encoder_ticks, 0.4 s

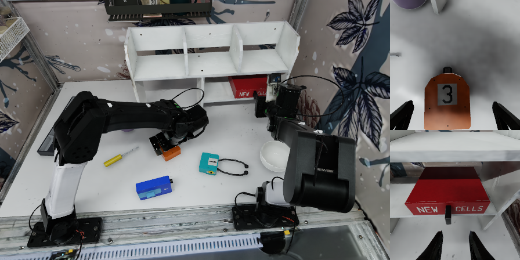R joints -15 68 30 14 -14 -5, 367 -364 167, 93 0 -38, 0 -100 0, 33. L joints -59 121 92 -57 -30 -87, 286 -9 56, 45 21 -87, 49 -87 4, 99. Camera -227 -69 712, 65 -5 -76, -8 -100 -1
1878,2819,2394,2213,1892,1991,33,1375,3430,3097,1404,1709,1054,99

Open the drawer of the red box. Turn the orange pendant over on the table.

1878,2819,2394,2212,1892,1991,32,1369,3441,3108,1366,1711,1045,99
